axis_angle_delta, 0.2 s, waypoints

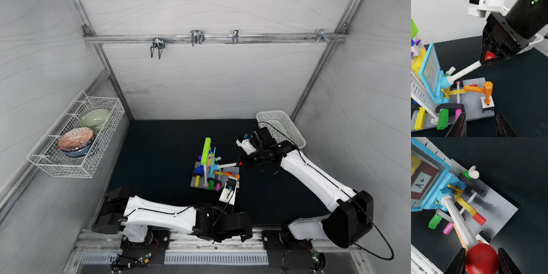R 275 -123 187, 29 43 -86, 48 -84 -26, 31. L 138 -54 223, 89 -31 -34, -33 -94 -1, 33. Camera -134 37 862, 65 1 -76, 0 -100 -1

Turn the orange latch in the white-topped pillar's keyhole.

right position: -0.4 0.2 -0.3; rotation: -0.71 0.70 -0.02 3.6; gripper: 2.5
left position: 0.0 0.0 0.0; rotation: -0.78 0.49 -0.39 0.1; gripper: 3.4
